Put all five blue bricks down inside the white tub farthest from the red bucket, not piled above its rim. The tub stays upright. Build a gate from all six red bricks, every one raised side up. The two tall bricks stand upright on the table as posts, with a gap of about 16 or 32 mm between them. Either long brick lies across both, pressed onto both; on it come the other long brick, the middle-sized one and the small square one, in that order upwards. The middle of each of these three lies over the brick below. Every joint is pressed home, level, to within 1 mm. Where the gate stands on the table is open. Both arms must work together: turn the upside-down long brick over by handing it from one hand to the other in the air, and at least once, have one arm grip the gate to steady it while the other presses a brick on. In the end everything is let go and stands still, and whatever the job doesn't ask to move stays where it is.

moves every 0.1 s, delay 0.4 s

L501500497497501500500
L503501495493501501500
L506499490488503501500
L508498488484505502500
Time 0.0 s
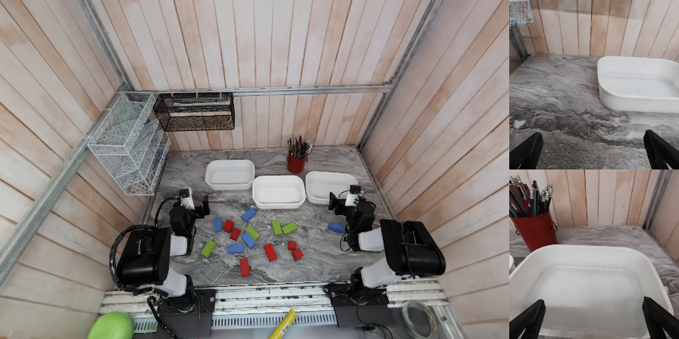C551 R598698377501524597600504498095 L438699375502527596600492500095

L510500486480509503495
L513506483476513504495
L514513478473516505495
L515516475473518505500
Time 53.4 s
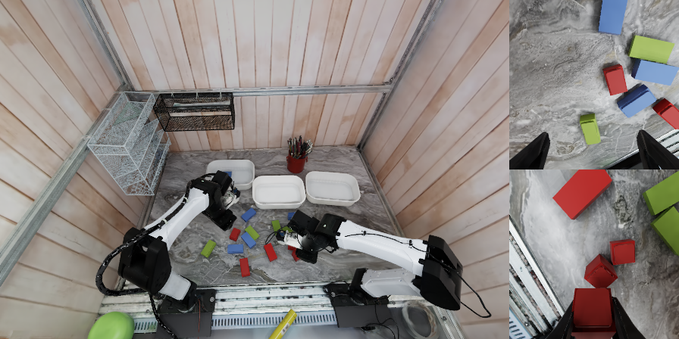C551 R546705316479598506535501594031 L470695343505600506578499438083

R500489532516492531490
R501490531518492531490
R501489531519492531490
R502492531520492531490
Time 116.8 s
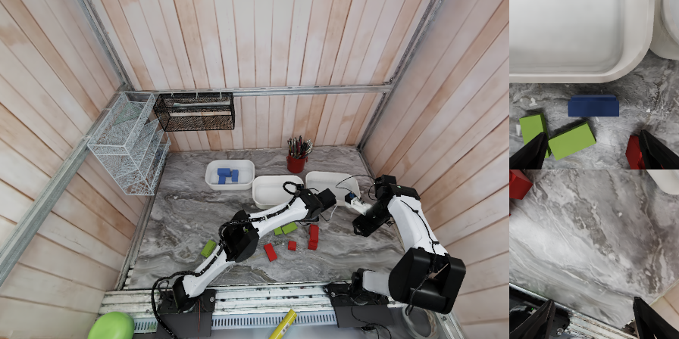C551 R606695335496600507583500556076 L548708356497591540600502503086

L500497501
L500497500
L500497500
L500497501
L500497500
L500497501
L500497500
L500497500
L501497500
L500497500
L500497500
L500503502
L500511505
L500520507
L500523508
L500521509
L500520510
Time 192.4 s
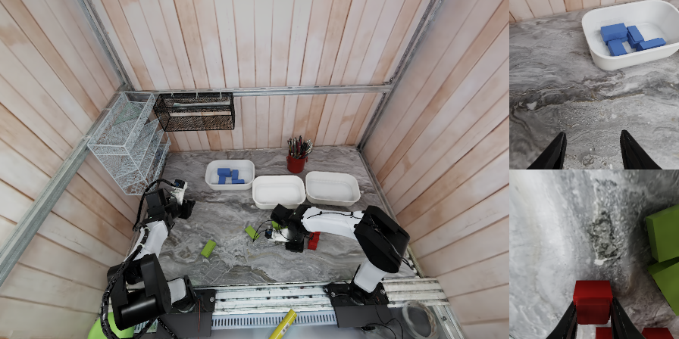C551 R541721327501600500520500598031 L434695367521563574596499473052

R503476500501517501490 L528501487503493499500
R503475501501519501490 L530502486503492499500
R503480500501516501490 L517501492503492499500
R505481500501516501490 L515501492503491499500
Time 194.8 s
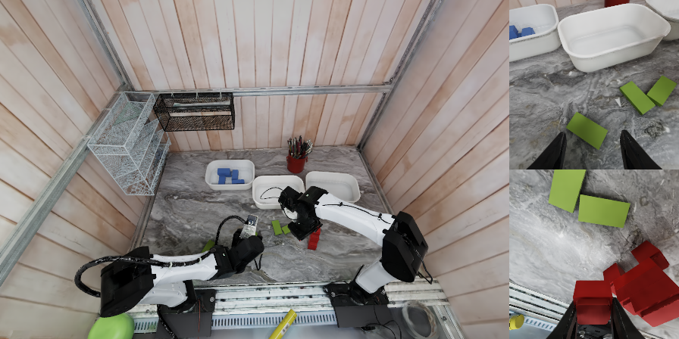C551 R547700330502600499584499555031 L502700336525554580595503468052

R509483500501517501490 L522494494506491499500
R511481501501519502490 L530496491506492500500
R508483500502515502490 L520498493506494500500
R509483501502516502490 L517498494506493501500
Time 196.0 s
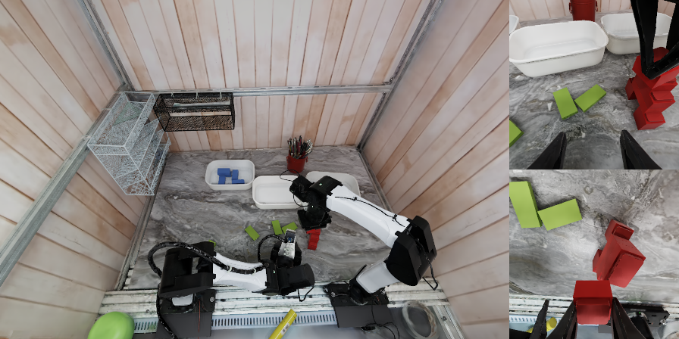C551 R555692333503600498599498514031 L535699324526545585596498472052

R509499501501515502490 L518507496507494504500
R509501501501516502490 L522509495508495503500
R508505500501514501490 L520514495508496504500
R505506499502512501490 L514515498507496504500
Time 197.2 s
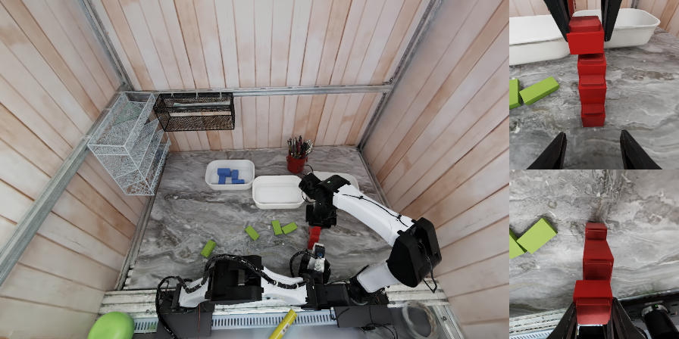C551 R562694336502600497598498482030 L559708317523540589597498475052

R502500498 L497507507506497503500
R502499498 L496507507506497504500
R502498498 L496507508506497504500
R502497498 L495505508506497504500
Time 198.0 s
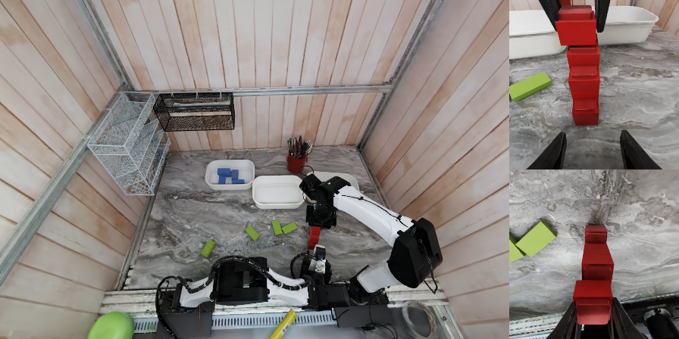C551 R562696336501600498598499480031 L561712317525539589597497475052

L492504507505496505500
L492503506504497504500
L494501505503498503500
L497498503
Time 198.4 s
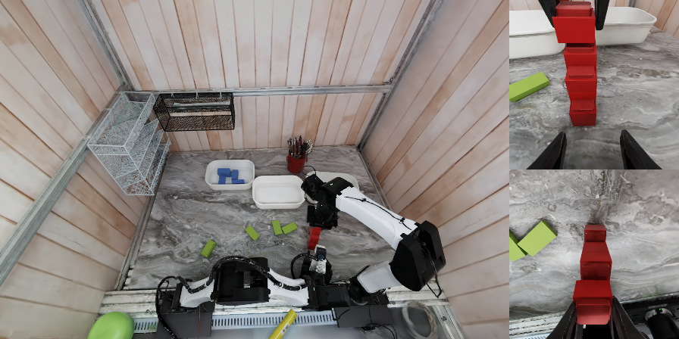C551 R562695336500600499598500479031 L561712317525538589597496475052

L498499502
hold
hold
hold
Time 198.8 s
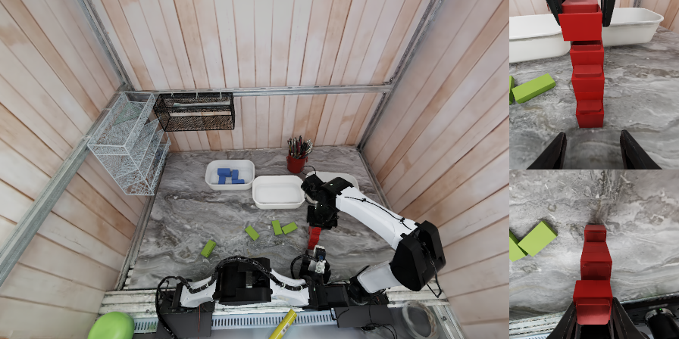C551 R562695336500600499598500479031 L560713318521535591597500477052

L501503504502500500500
L502506509504501499500
L503509515505501499500
L502512517505501499500
L503510513504501498500
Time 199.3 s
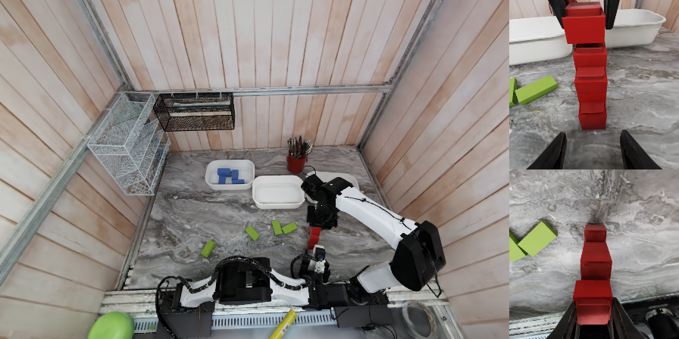C551 R562695336500600499598500479031 L559713319521535591597501477052

L504507510503501498500
L504504507502501498500
L504504507
L502505507
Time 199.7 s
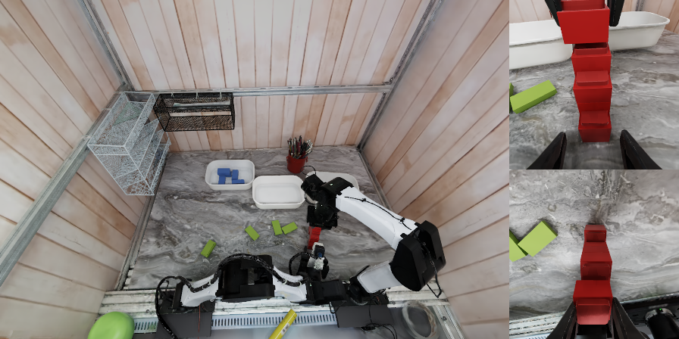C551 R562695336500600499598500479031 L560715324520531593597503478052

L502506507
L502506505
L503506504
L503506503
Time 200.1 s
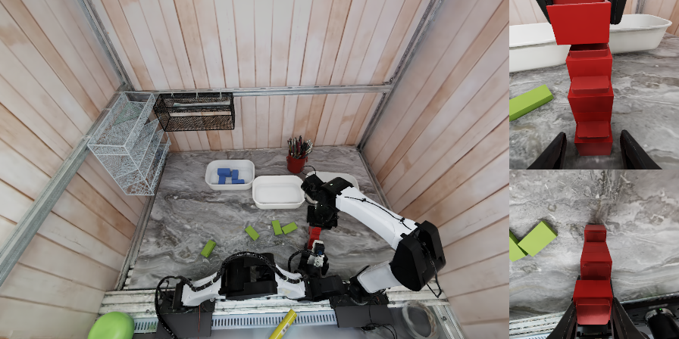C551 R562695336500600499598500479031 L561716327521529594597503478052

L503505502
L503504500499502498500
L503504499499502498500
L503505498498502498500
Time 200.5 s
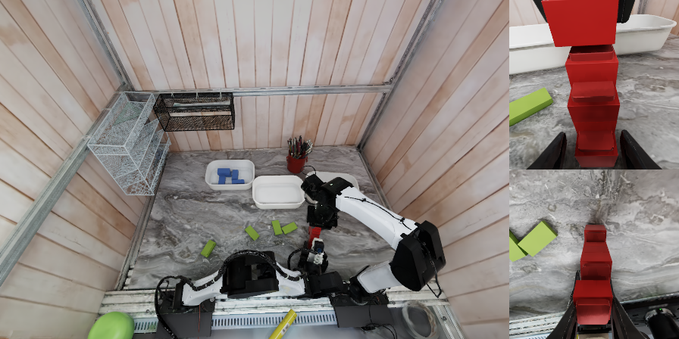C551 R562695336500600499598500479031 L561717329520528594598503478052

L502505498498502499500
L501506498498502499488
L501505498498502499488
L501504498499502499493
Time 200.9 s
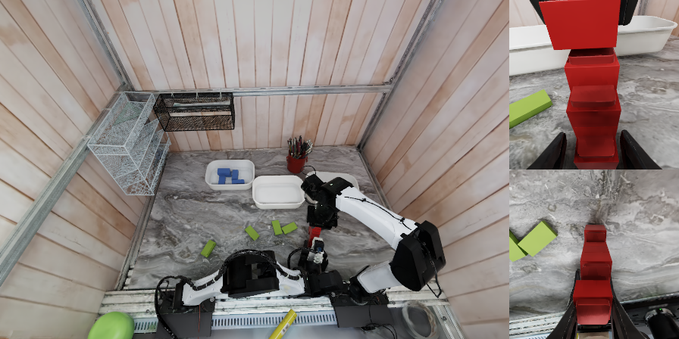C551 R562695336500600499598500479031 L561717330520527594598503479052

L501502499
hold
hold
L500500500500500501460
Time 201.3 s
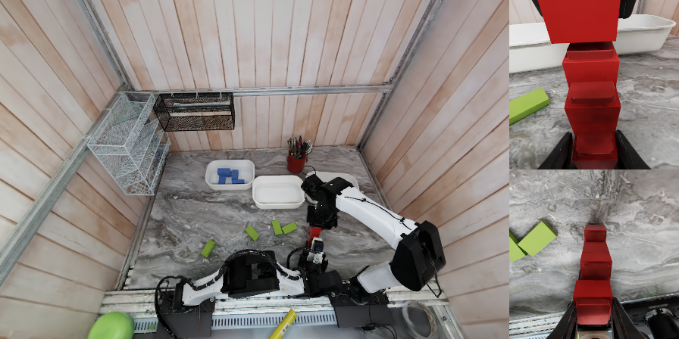C551 R562695336500600499598500479031 L561718329521528594597502477040

L500500500500500501460
L499500500500500501470
L499500500500499501470
L499500500500500501470
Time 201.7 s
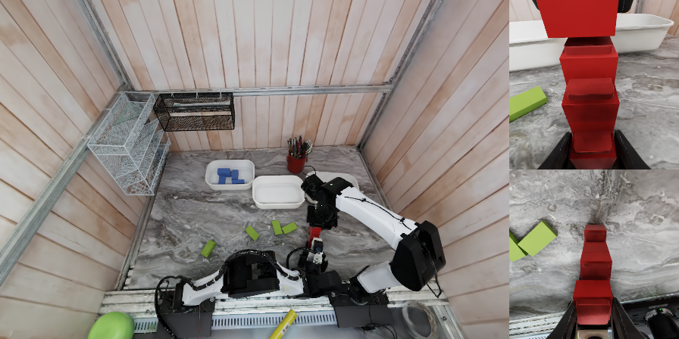C551 R562695336500600499598500479031 L561718329522528593597501476036

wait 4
R502500499
R503500499500501499490
R503500499
R503500499
R503501499
R502501500
hold
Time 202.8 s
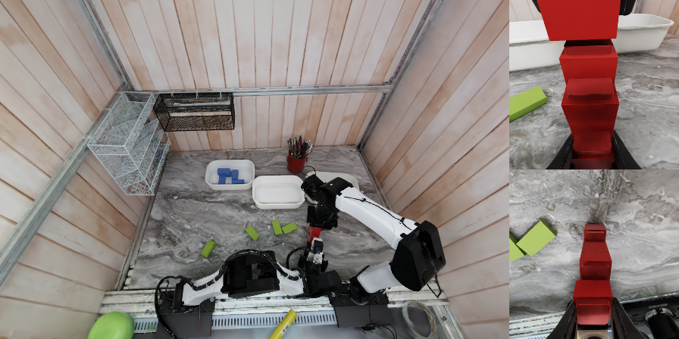C551 R562695335500600499598500479031 L561718329522528593597501476031

R501499502
R501500502
R501500502
R501500502
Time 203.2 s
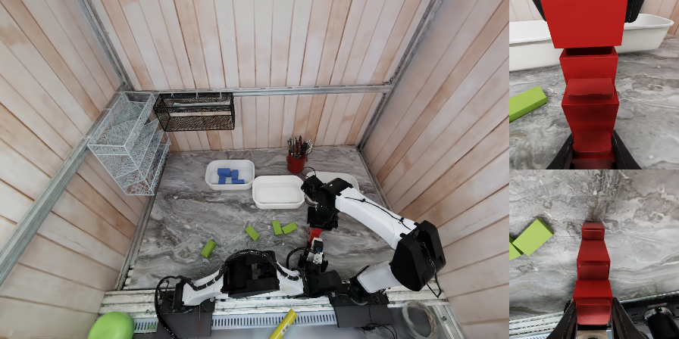C551 R563696335501600498598499479031 L561718329522528593597501476031

R501500502
R501500501
R501501501
hold
hold
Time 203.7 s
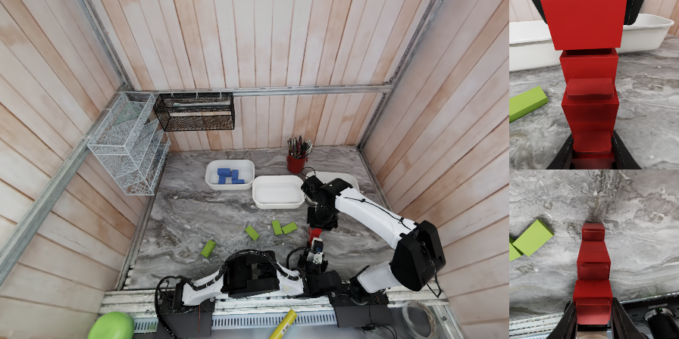C551 R563696335500600499598499479031 L561718329522528593597501477031

R501504500
R501507500
R501509500499500500490
R501512500
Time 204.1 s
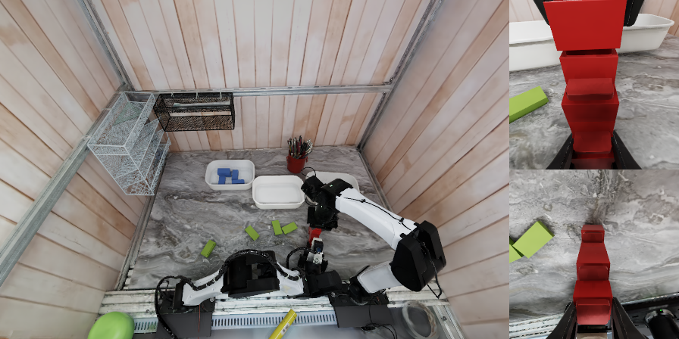C551 R563697335501600499598499478031 L561718329522528593597501477031

R501514500496500499490
R501517499496500498490
R500513499496500498490
R501513499496499498490
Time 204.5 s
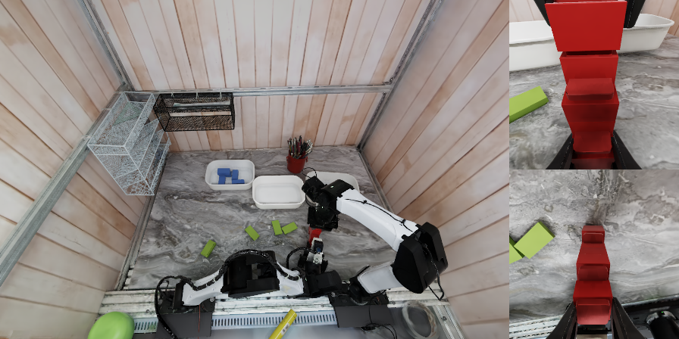C551 R563697335500600501598500478031 L561718329522528593597501477031

R501513498496499497490
R501513498496499497490
R501513498496499497490
R501513498496499497490
R501513498496499497490
R501513498496499497490
R501506498497499498490 L500500500500500500522
R501498497498499499490 L500500500500500500522
R501498498498499499515 L501500500500500500519
R501499499498499499515 L503496500500499496500
R501499499498499499514 L504494501501499495500
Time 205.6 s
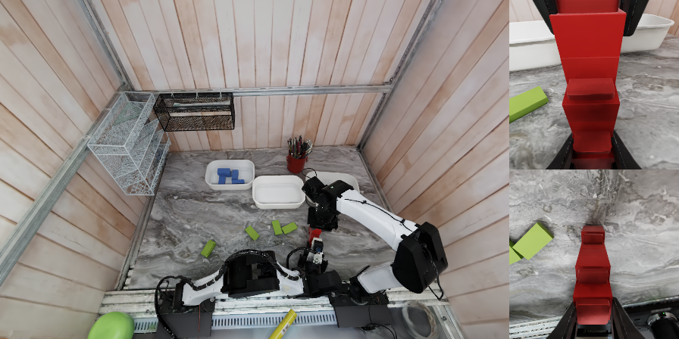C551 R563698335499600500597501478031 L561718329522528593597501477032

L505494501501499495500
L505494500501499495500
L504494501501499495500
L502492496501499496500
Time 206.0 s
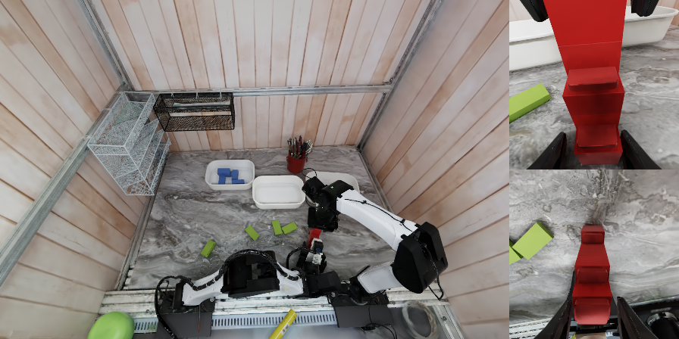C551 R563698335499600500597501478044 L560720329521530593597506476051

R499499501 L501490492501499497500
R499494501 L497485483
R499489501 L494479476
R499479500501500501500 L494468470
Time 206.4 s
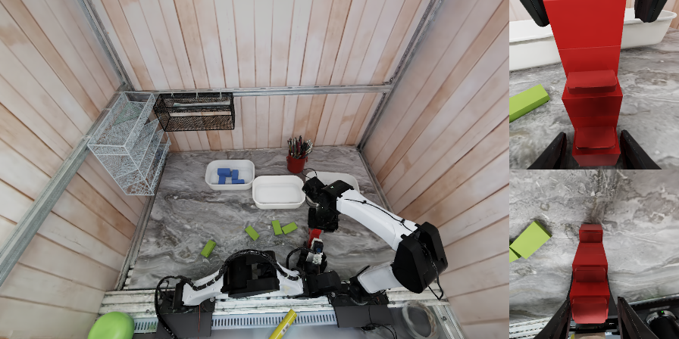C551 R564698335500600499597500477044 L561719329522529593597504476051

R500472499502500501500 L493461471
R500466498502500501500 L491462476
R501465496502500501500 L490468481501497499500
R502471495502500501500 L490478486501497501500
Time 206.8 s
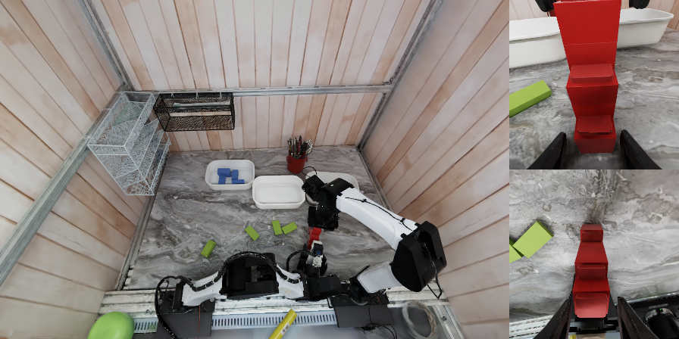C551 R563695335500600499597500477044 L560718325522530593597503476051

R503476493502500501500 L490485487502498502500
R503480493 L490488488502498502500
R501481495502500501500 L491487489
R500483496 L494485490
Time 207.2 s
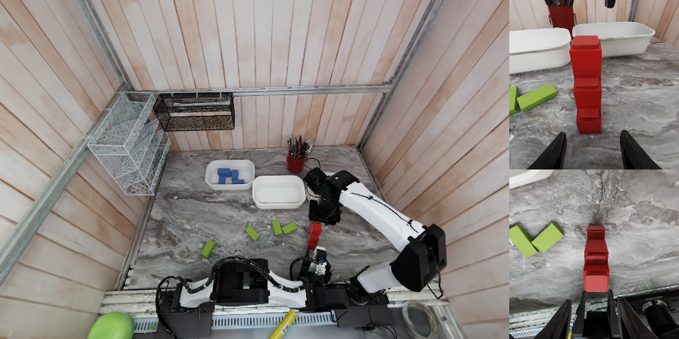C551 R562686337498600502597502477044 L560709317523529593597500476051

R500486496502499501500 L495486493
R501487497503499501500 L496487495
R500487497503500502500 L496489496
R500487498503500502500 L497489495
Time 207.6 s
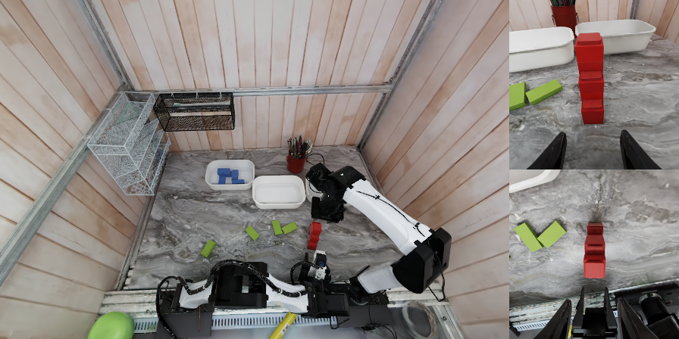C551 R563681336498600503597502477044 L558708314522530593597502476051

R500488498503500502500 L498489495
R499491498503500502500 L498489496
R499493498503499502500 L498490497
R499494498503499502500 L498490498
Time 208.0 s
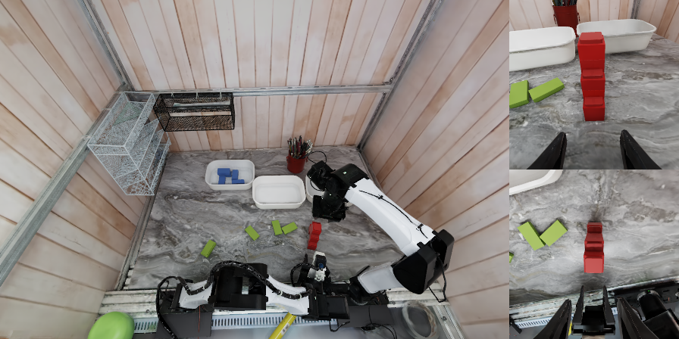C551 R563678336498600503597503477044 L558708313521531593597502477051

R499494499 L498490498
R498495499 L498490498
R498495499 L499492498
R498495499 L499493499
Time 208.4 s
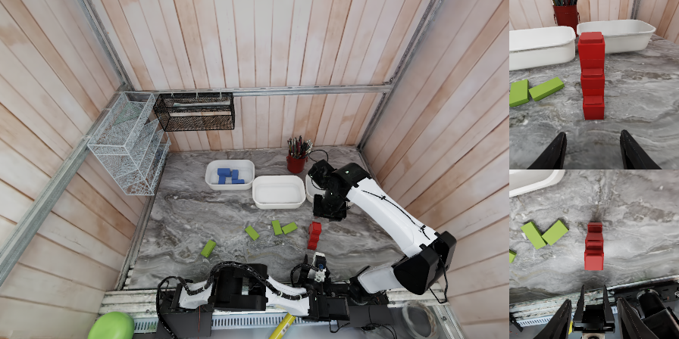C551 R563676336497600504597504477044 L557708312521530593597502477051

R498495499 L500496500
R499496499
R499497500
hold
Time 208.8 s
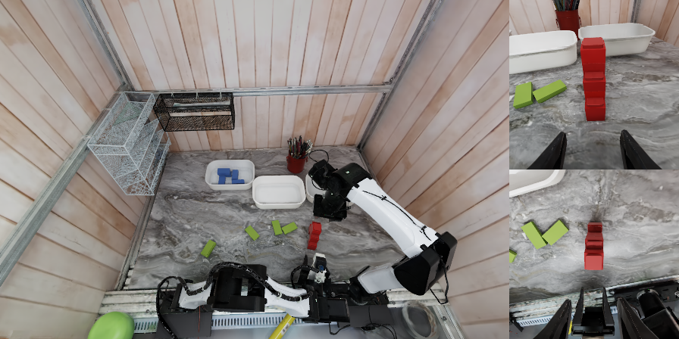C551 R563675336497600505597504477044 L557706312521529593597502477051

hold
hold
hold
hold
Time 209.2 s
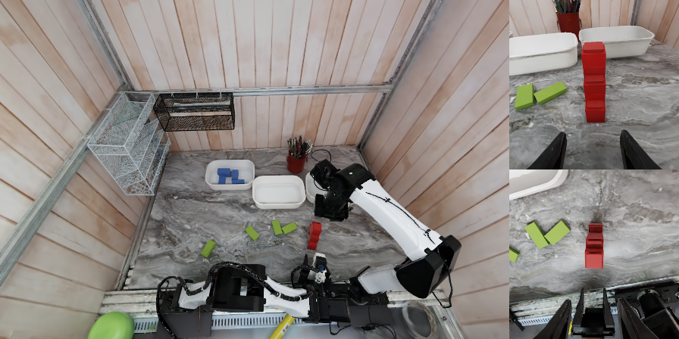C551 R564674335496600507597505477044 L557705312521528594597502478051

hold
hold
hold
hold
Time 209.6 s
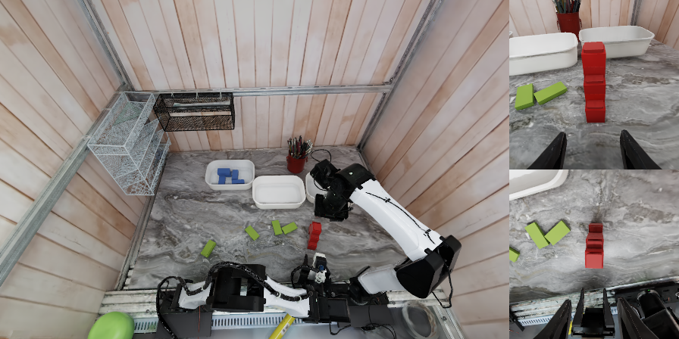C551 R564674335496600507597505477044 L557705312521528594597502478051

hold
hold
hold
hold
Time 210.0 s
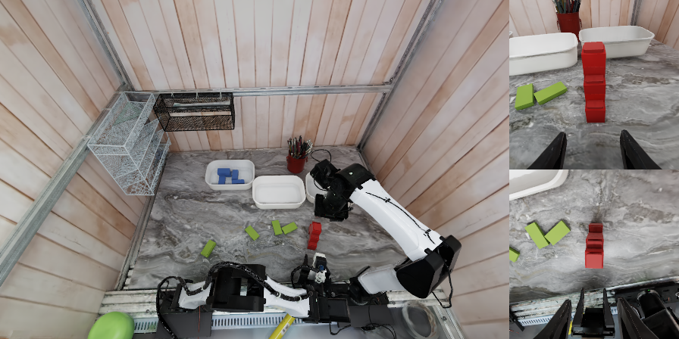C551 R564674335496600507597505477044 L557705312521528594597502478051

hold
hold
hold
hold
